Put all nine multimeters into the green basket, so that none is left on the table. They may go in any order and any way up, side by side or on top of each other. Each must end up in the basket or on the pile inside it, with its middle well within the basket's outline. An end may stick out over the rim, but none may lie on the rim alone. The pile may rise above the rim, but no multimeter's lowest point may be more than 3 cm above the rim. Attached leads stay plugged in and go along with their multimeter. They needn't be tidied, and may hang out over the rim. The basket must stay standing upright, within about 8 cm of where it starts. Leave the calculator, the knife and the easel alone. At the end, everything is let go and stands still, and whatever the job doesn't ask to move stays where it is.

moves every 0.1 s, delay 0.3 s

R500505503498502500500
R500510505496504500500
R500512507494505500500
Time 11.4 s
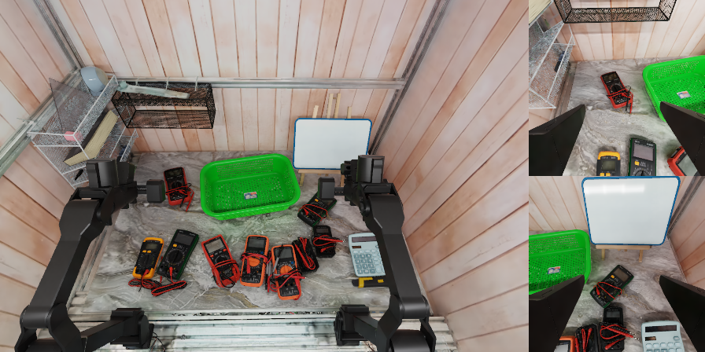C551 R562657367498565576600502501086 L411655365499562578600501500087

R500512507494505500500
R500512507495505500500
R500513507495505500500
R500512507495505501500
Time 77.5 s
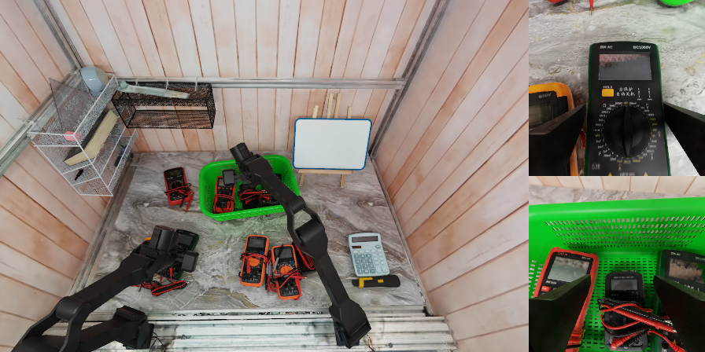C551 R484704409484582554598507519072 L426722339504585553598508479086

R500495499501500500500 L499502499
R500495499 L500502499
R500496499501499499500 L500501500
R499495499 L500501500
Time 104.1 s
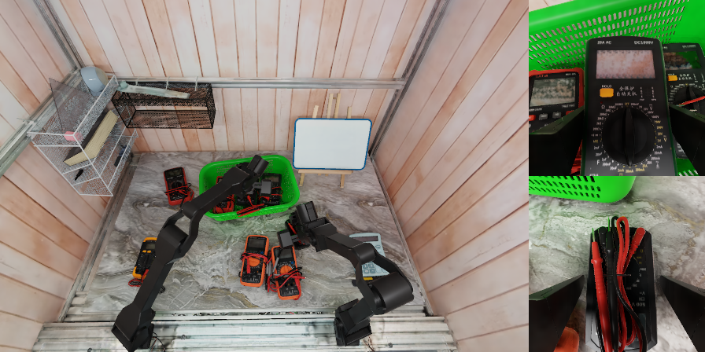C551 R534724359485586548595500530086 L485710402496583555600507496077

L499509498
L499509498
L499508497
L498509497
L499509497
R500500500500500500460 L499509497498501501514
R500500500500500500460 L499508497498501501510
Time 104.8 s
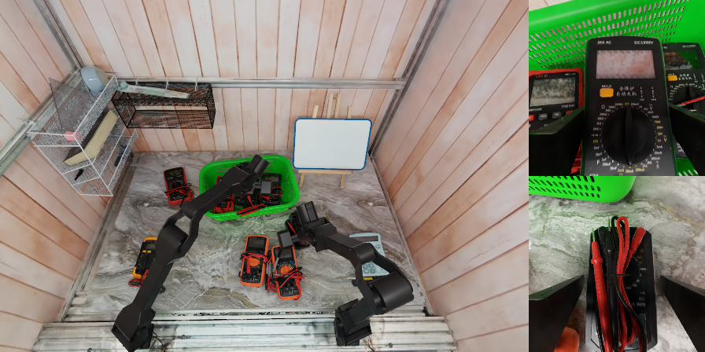C551 R534724359485586548595500530086 L485710402496583555600507495077

R500500500500500500460 L499509497497500501509
R501500500500500500460 L499508498
R501500500500500500460 L499502497
R500499500500500500460 L500495496499501501500
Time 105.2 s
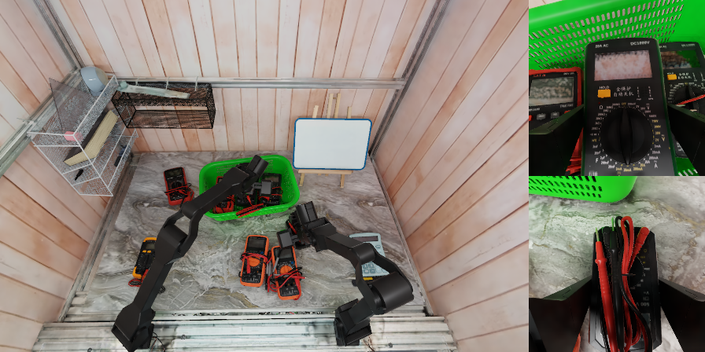C551 R534724359485586548595500530060 L486711402497584555600507495086

L499492496
L499490497500500501500
R500494501 L501486498
R500489501 L501484498502500499500
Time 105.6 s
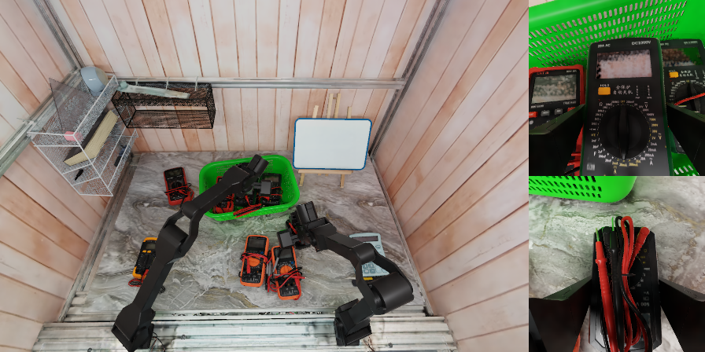C551 R534724359485586548595500530060 L485710401495585553599509495086

R500486501 L500485498
R500486501 L500486497502500500500
R499486501 L501485497502501499500
R499486500 L501485497
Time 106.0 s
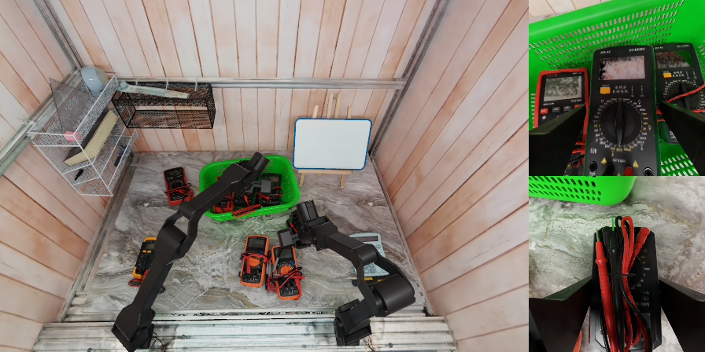C551 R535722359485587548595500530060 L485705400496584554599509494086

R499486500 L501486497502500499500
R499486500 L501485497
R499486501501499500490 L501485497502500499500
R499486501502500501490 L500485497502500498500
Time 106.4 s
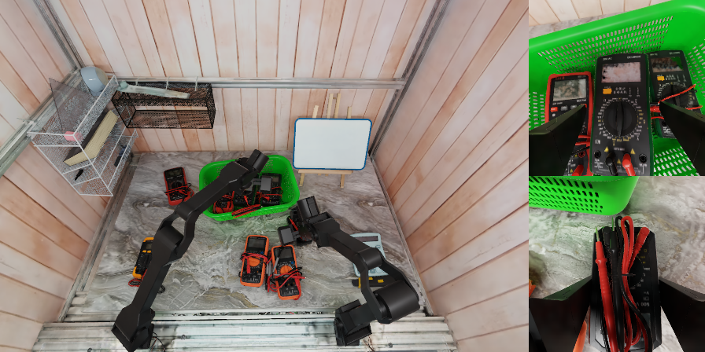C551 R535717359485587548596500530060 L485700399497583556600508494086

R499489501 L500492498
R499492500 L501497500
R499494500
R499494500
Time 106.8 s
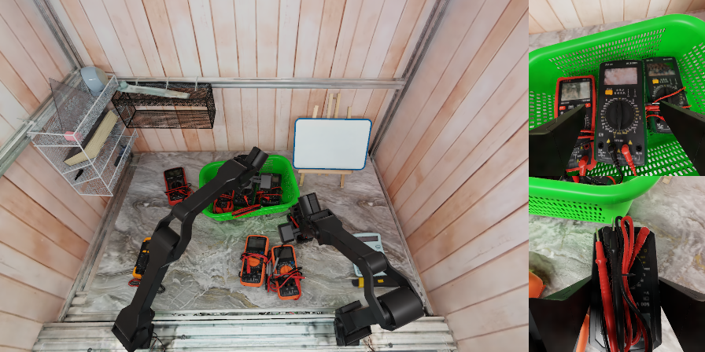C551 R535712360485586549595500530060 L485694398498582558600507495086

R499494501501499500490
R500494501
R499495500
R499494500
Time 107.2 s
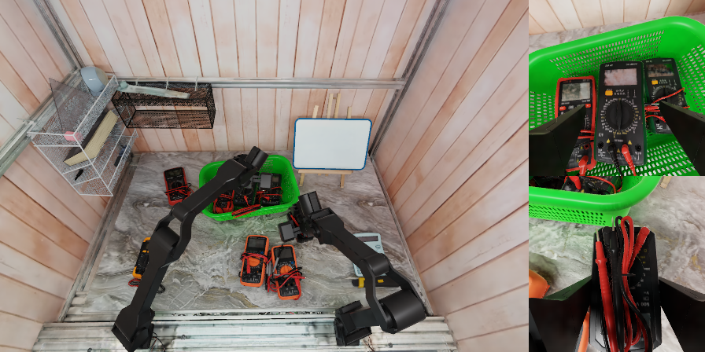C551 R535709360485586549595500530060 L485694398498581558600507495086

R499494501501500501490
R499494501
R499494500
R499494500
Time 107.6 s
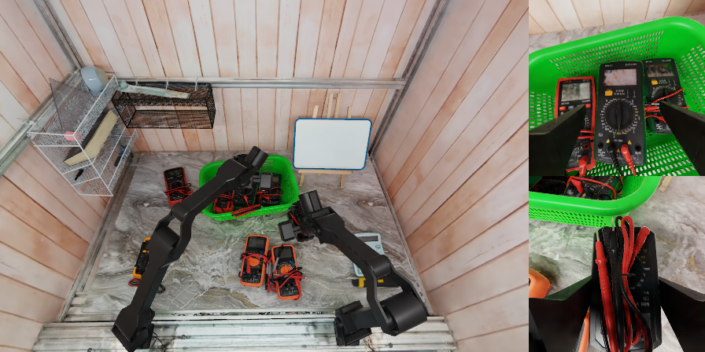C551 R535708360485586550595500530060 L485694398498581558600506495086

R499497500
hold
hold
hold
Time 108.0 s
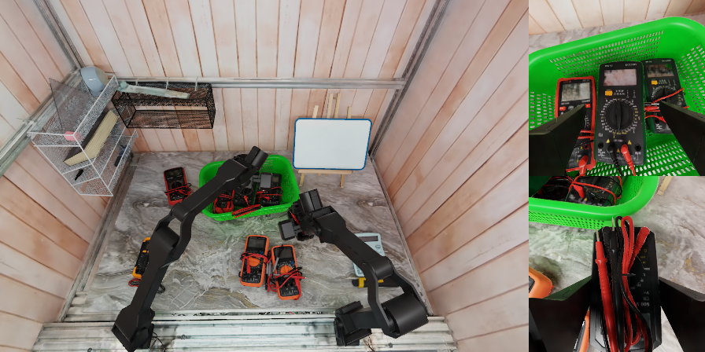C551 R535706360485585550595500530060 L485694398498581558600506495086

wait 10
R500494501 L495501496
R499488502 L491501493
R499485503 L488501492
R499486503 L488500492
R499487503 L488501492
R498486504 L488502492
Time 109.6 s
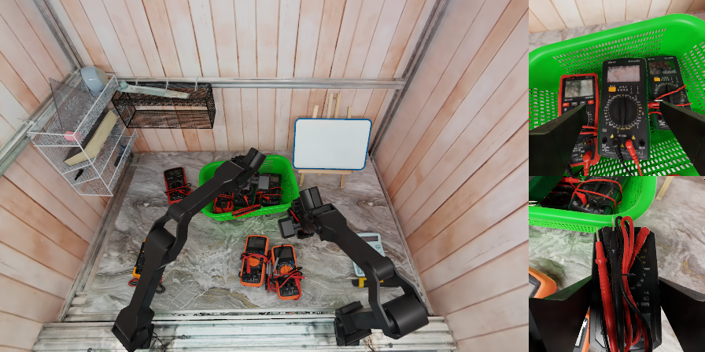C551 R534703360484585550595500530060 L483694396498582558600506495086

R498486505 L488501492
R499488505 L488501492
R497493508500501500490 L488501492
R495497511 L489501492
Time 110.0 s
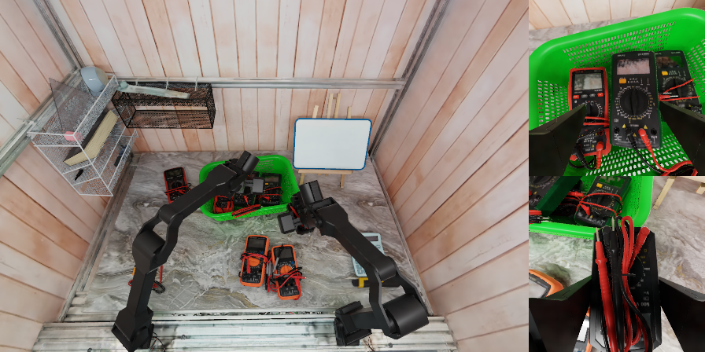C551 R533697362484585550595500530060 L477694393498581558600506495086

R494500513 L489501492
R494500513500501499490 L489501492
R494499513 L488501492
R494499513500502500490 L487501492
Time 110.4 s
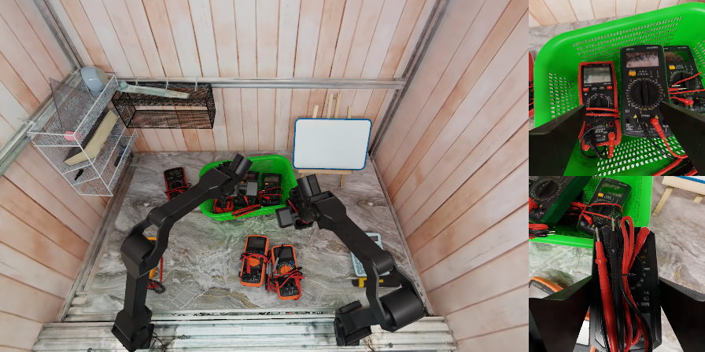C551 R532695365484585550595500530060 L473695390498581558600506495086

R495499514 L488502492
R494499514 L488502492
R494500513 L488502492
R494500513499501500490 L488502492
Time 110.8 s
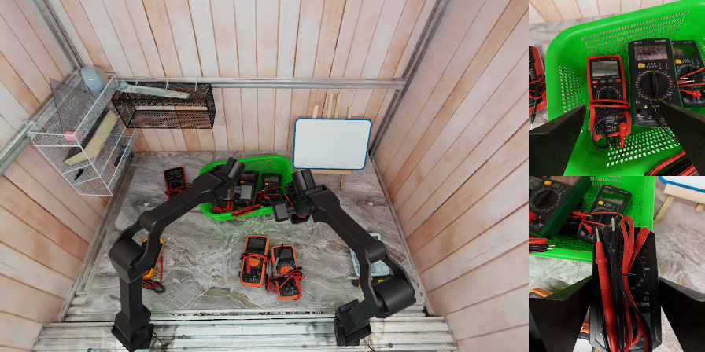C551 R529695371486585550596500528060 L468695386498581558600506495086

R494499513 L488502492
R494499513 L489502492
R494500513 L489502492
R495500513500501499490 L488501492
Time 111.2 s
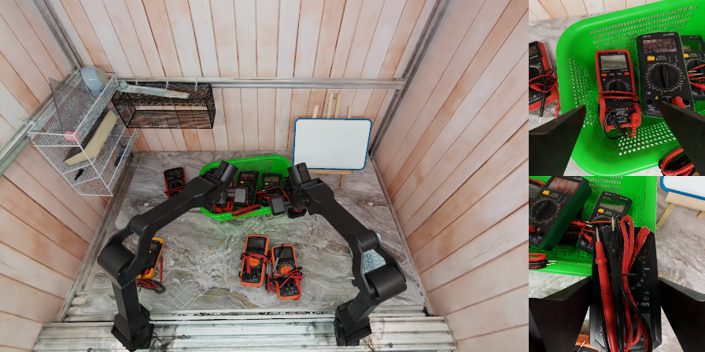C551 R527695376486586550596500527060 L463695383498581558600506495086

R494500513 L488501492500499500500
R494500513499502500490 L488502492
R494500513 L488501492
R495500513 L488501492
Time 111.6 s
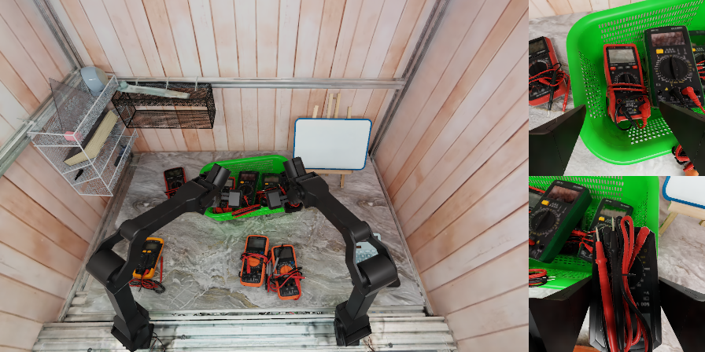C551 R524695381487586550596499527060 L459695380498581558600506495086

R494500513 L488501492
R494500514 L488502492
R494500514500501499490 L488502492
R494499513 L488501492
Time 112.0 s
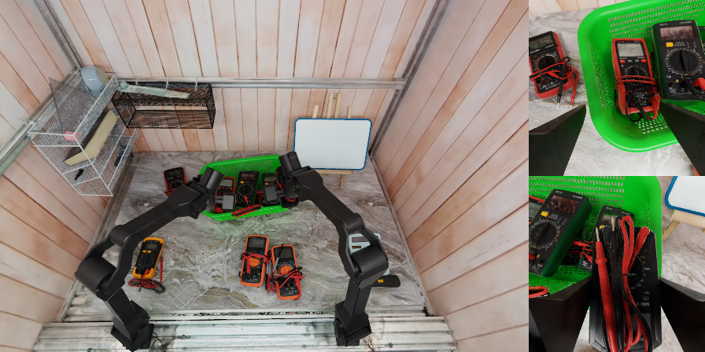C551 R522695386487586549597500525060 L454696377497581558600506496086

R495500513500502500490 L488501492
R495500513 L488502492
R494501513 L488502492
R494500513499501499490 L488502492
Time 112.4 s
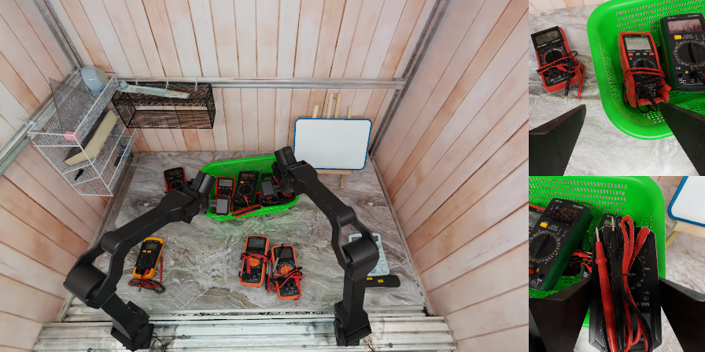C551 R519695392488586549597499524060 L449696373498581558600506496086

R494501513 L488501492
R494503513 L488501492
R494504513 L488502492
R494504513 L488502492
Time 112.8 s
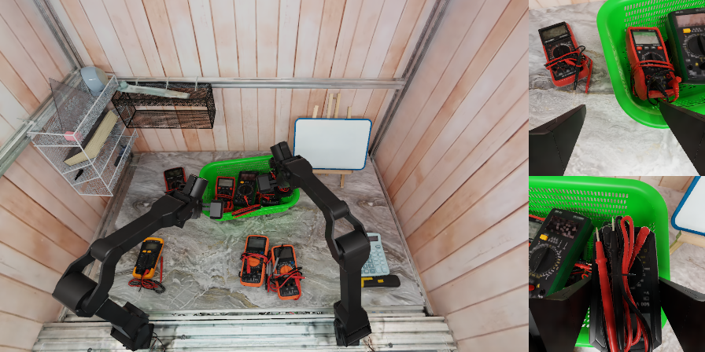C551 R517695396489587549597499523060 L445697370498581558600506496086

R494504513500501500490 L488502492
R495504513 L489501492
R495504511499501500490 L489501492
R496503510 L488502492
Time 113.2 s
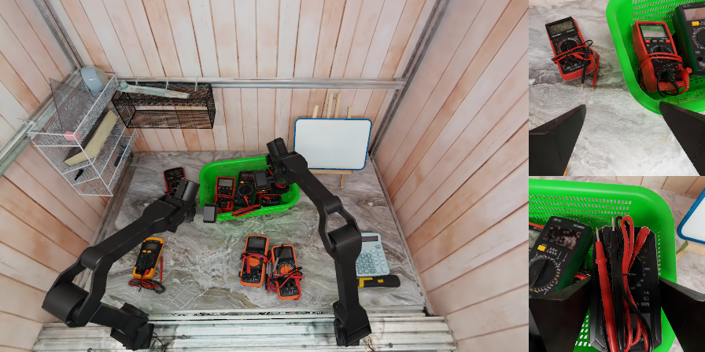C551 R514696401490587549597499523060 L440697367498581558600506496086

R497502508 L487503492500499500500
R498502505 L488504492
R499501504 L489504493
R498501504500501500490 L489505493
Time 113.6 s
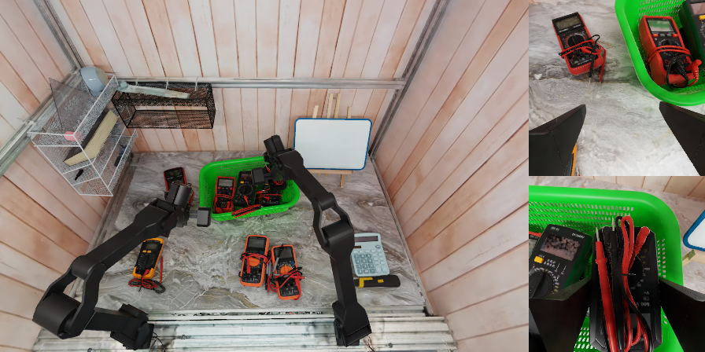C551 R512698406490587548598499522060 L435698364498581558600506496086

R498501504 L489505492
R499501504 L489505492
R499501504 L489506492
R498502504 L489505493
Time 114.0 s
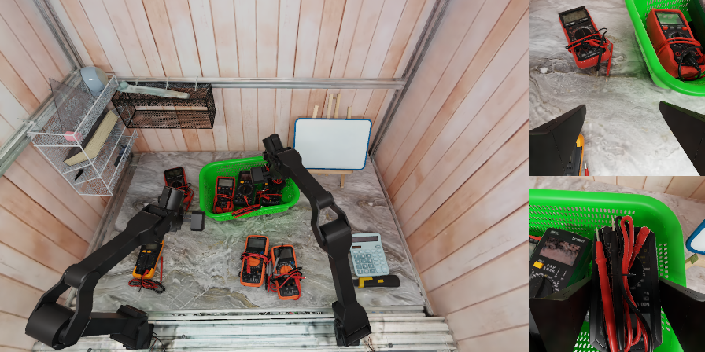C551 R511698407490587548598499521060 L430699360497581558600506497086

R499502504 L489506492
R499501504 L488505492
R499501504 L488505492
R499502504 L489505493
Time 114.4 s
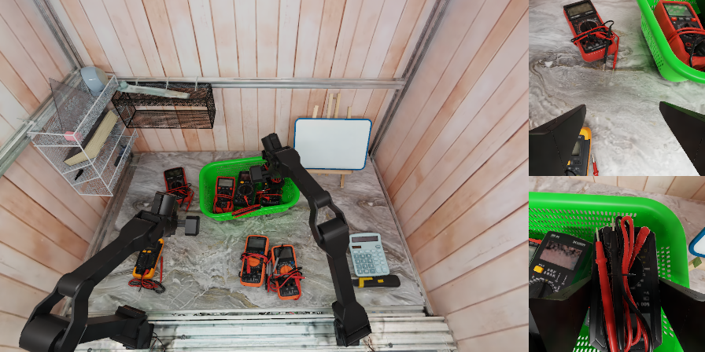C551 R511699409490587548598499521060 L426701358497581558600505497086

R499501504500501500490 L489505493
R499501504 L489505493
R498501504 L489505492
R498502504 L489506492
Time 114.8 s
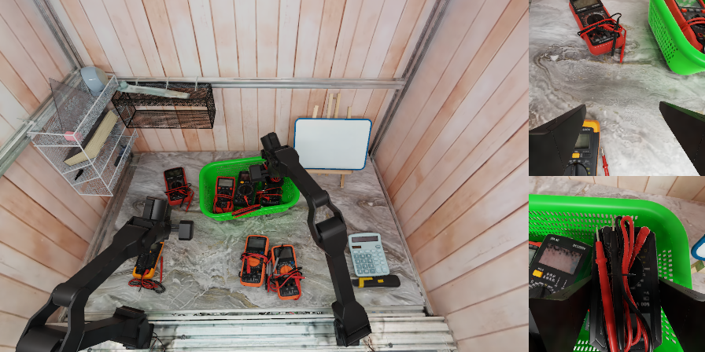C551 R510699410491587548598499521060 L421703354497581558600505497086

R500502503 L489505492
L489505493
L489506492500499500500
L489505493
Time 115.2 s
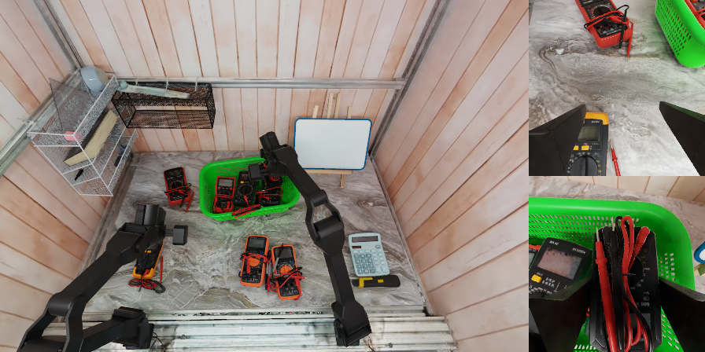C551 R509700412491587548598499520060 L417705352497581558600506497086

L489505493
L489505492
L493503495
L494503496
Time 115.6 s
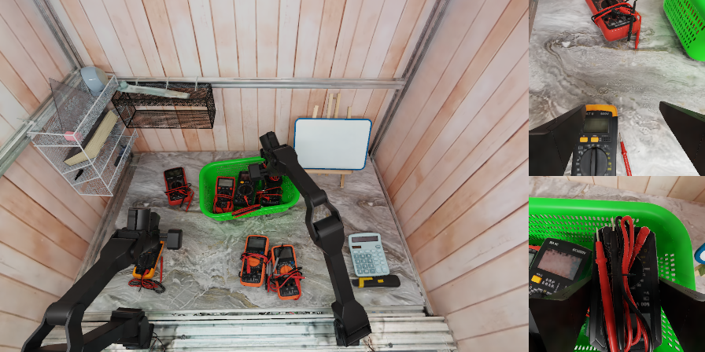C551 R509700412491587548598499520060 L412707348497581558600505498086

L493503496
L492504495
L493503495
L494503495
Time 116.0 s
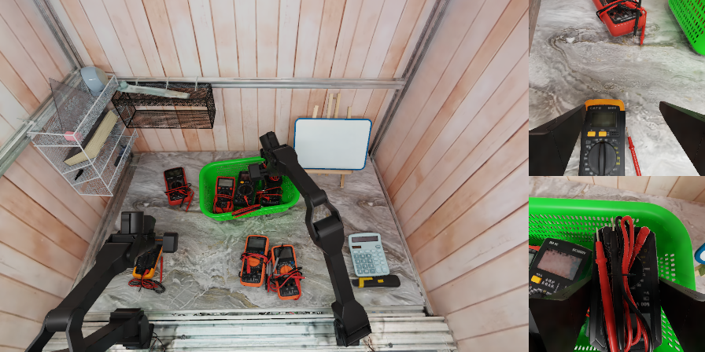C551 R509700412491587548598499520060 L409709346497581558600505498086

L495502496
L496502497
L496502498
L497502498
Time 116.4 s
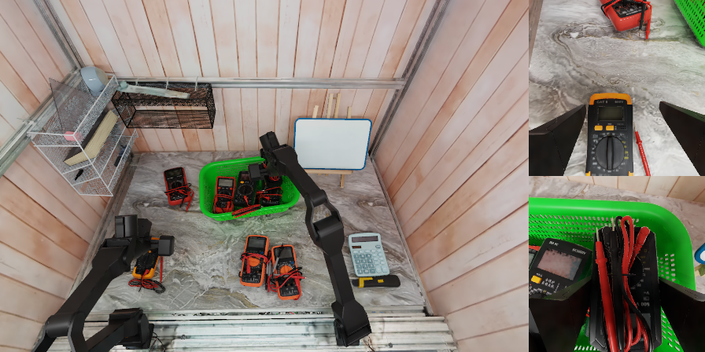C551 R509700412491587548598499520060 L406709345497581558600505498086

L497501498
L496502497
L496502497
L497502498
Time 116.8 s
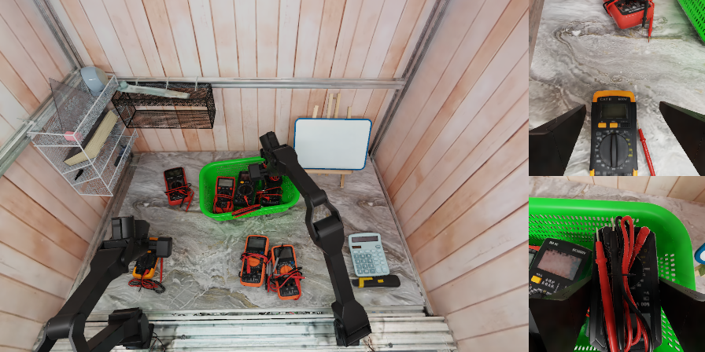C551 R509700412491587548598499520060 L405710344497581558600505498086

L497502498
L497502497
L497501497
L497502498
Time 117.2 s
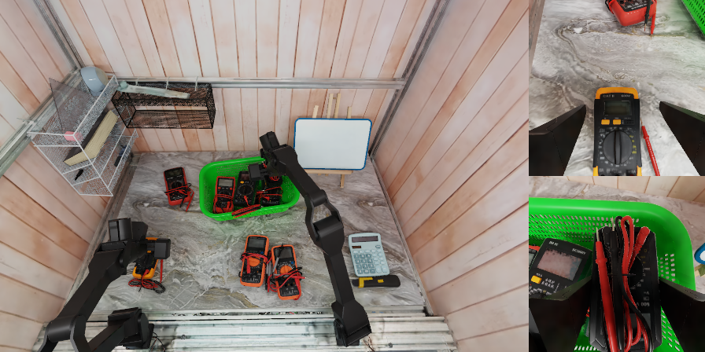C551 R509700412491587548598499520060 L404711343497581558600505498086

L497502498
L497502498
L497502497
L496502497
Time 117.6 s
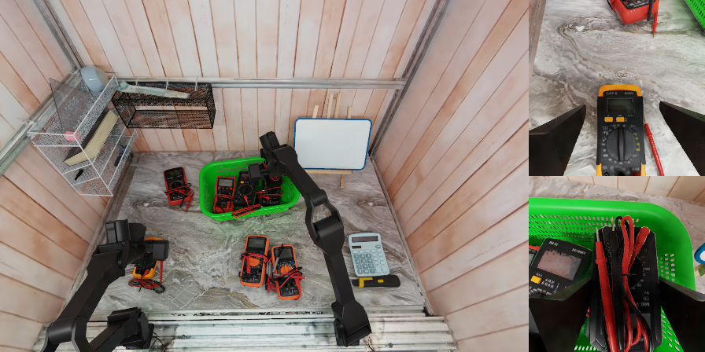C551 R509700412491587548598499520060 L402711342497581558600505498086

L496501498
L498501499
hold
hold
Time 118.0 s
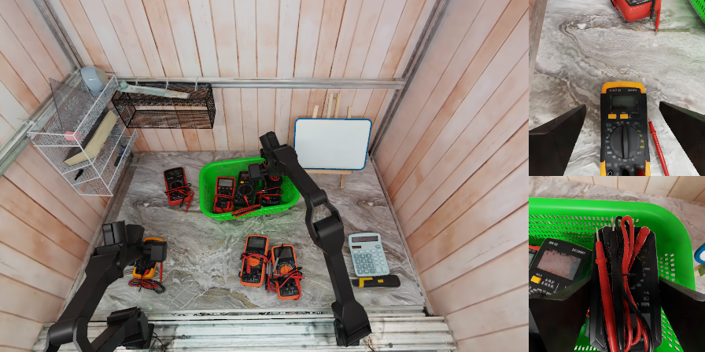C551 R509700412491587548598499520060 L401712341497581558600505498086

hold
R500505500499501500490 L502505499
R500511500498501499490 L503510499
R500508500 L502508500
R499509499498500500490 L501508500
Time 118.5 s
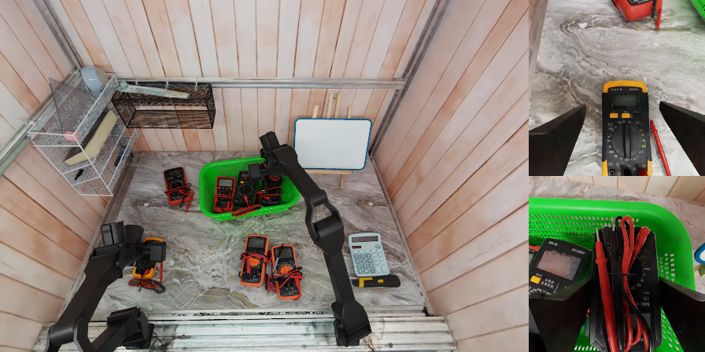C551 R509700412491587548598499520060 L401712341497581558600505498086

R499508500 L500509500
R499509499498500500490 L500509499
R500509499 L500507500
R500508500498501500490 L500506500
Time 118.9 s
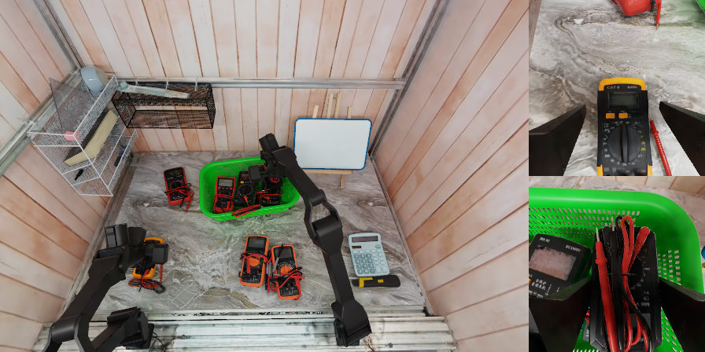C551 R510704412492588546598499519060 L402716341497581558600505498086

R500507500 L499504500
R500503500 L499504500
R500504499 L500504500
R500504499 L501505499
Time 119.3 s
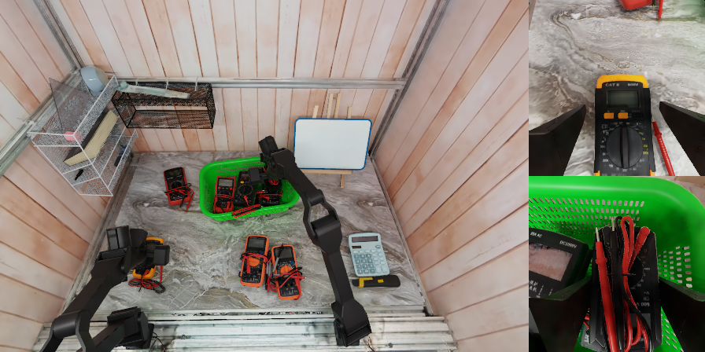C551 R509707412492590544598499519060 L402718341497581558600505498086

R499504500499500500490 L500504499
R499503500 L500505500
R500504500 L500504501
R500505499 L500504500
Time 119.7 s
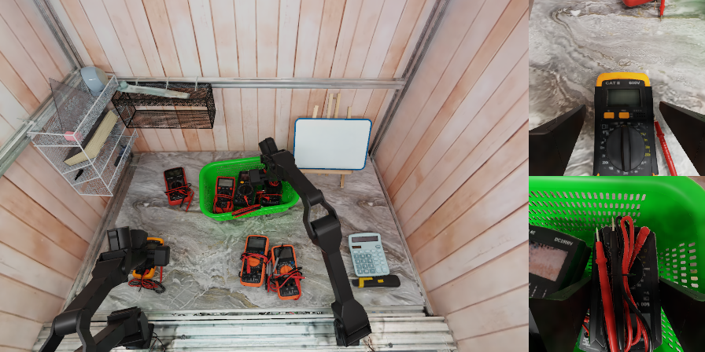C551 R510709411493590543598499519060 L402720340497581558600505498086

R500505499499500499490 L499504499
R500504500 L499505499
R500503500 L500504500
R500505499 L500504500
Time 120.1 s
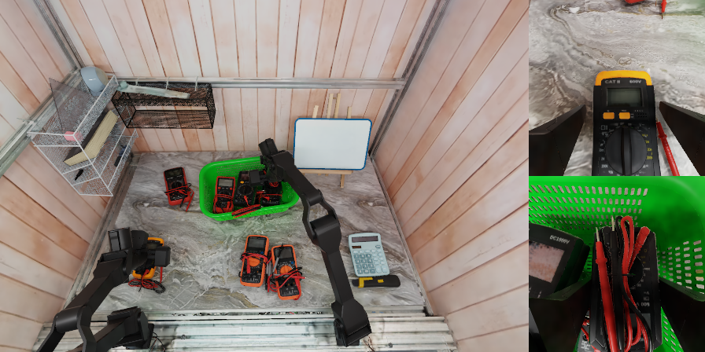C551 R510711411493590542598499519060 L401721341497581558600505498086

R500504499499500500490 L500505500
R500504500 L500505500
R500505500 L500505499
R500506499498500500490 L500505499
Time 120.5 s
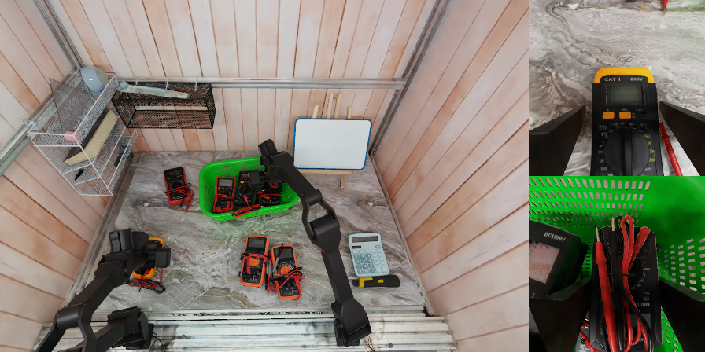C551 R510712411493591542598499519060 L401723340497581558600505498086

R501506499 L500504500
R501505499 L500502500
R501505499
R501505499
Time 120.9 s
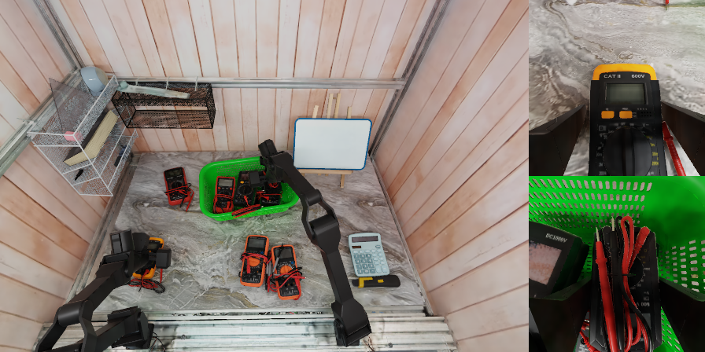C551 R509712412492591542598500519060 L401725340497581558600505498086

R501504499
R501504499
R501504499
R501503499
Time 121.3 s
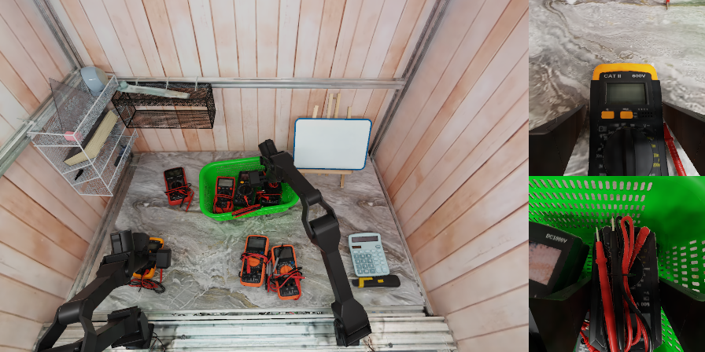C551 R509712412492591542598500519060 L401725340497581558600505498086

R501503499
R501503499
R500503499
R500503499
R500502499
R500503499
R500503499
R500503499
R500503499
R500502499499500499514 L500500500500499500460
R500503498499500499513 L500500500500499500460
R500502499500500500513 L500500500500500500460
L500500500500500500460
R499491500 L500500500500500500460
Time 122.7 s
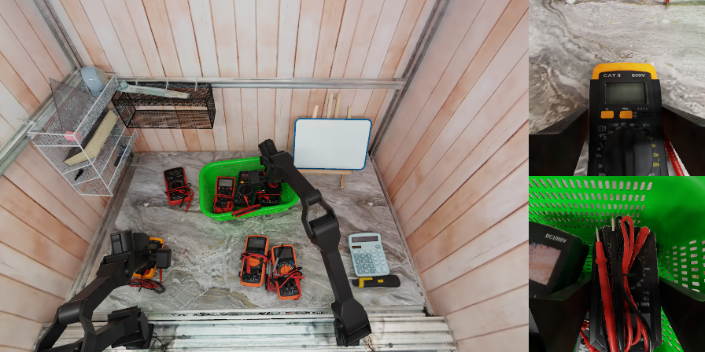C551 R509713412493591541598499519067 L401725340497581558600505498068

R500485499 L500500500500500500460
R500484498501500500500
R499484498502500500500
R499485498 L500495500
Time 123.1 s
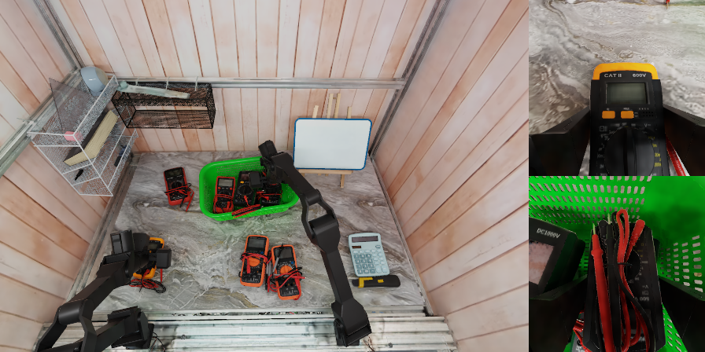C551 R510713411494591540598499518073 L401725340497581558600505498064

R499485498502500501500 L500490500
R500485498 L500486501
R500485497502500500500 L500485502
R499485497502500500500 L500485502
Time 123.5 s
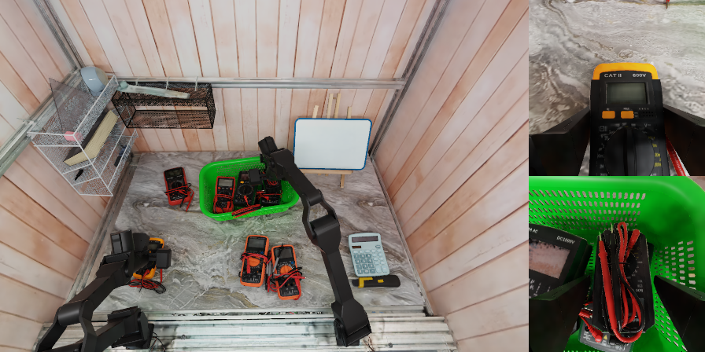C551 R510707410493591542598499518073 L401724340497582558600505498064

R499486497503500500500 L499485502
R499486497 L500486501
R500485497502500500500 L500486501502500501490
R500485497502500501500 L500486501
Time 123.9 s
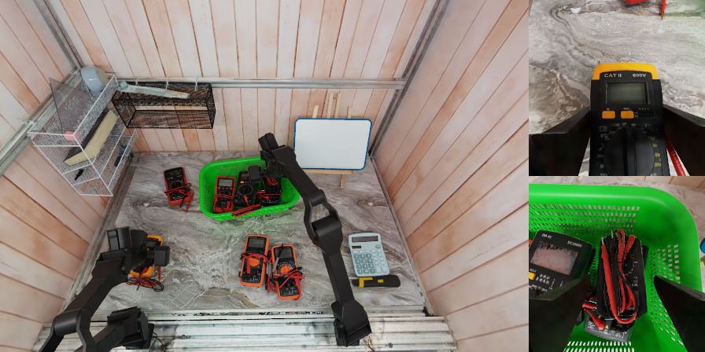C551 R510702410493590544598499518073 L401719340497582558600505498064

R500485498503500501500 L500486501
R499491498 L500488501
R500497499 L500491501502500500490
L500494501
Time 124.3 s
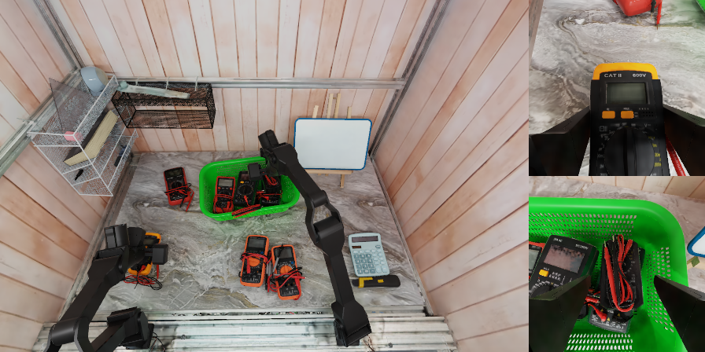C551 R510695409492588547598499518073 L401713340496581559600506498064

L499494501
L500494501
L500494501
L500495501
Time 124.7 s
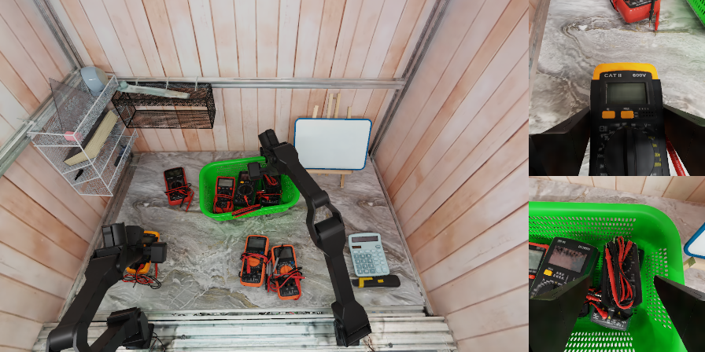C551 R509695408492588547598499518073 L401711340496580559600506499064

L500494501
L500493502502500500490
L500494501
L500494501
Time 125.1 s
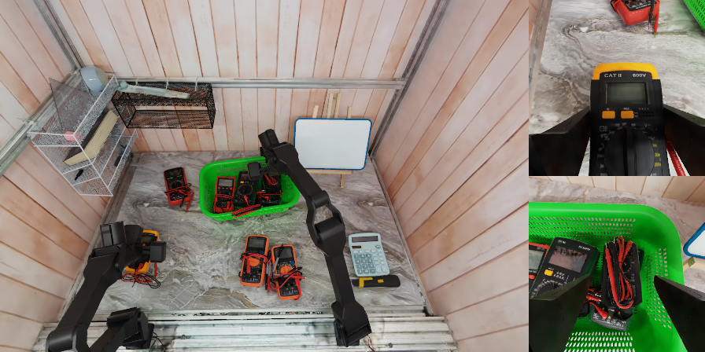C551 R509695408492588548598499518073 L401710340496580559600506499064

L500494501
L500496501
L500498501
L500498501
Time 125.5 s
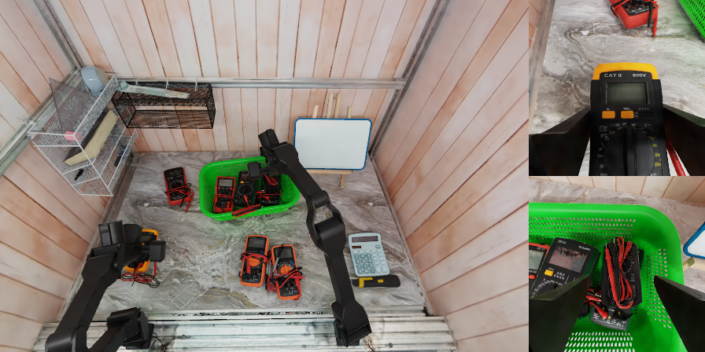C551 R509695408492588548598499518073 L401708340496580560600506499064

L500498501
L500498501
hold
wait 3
R498501494499501499513 L504499504
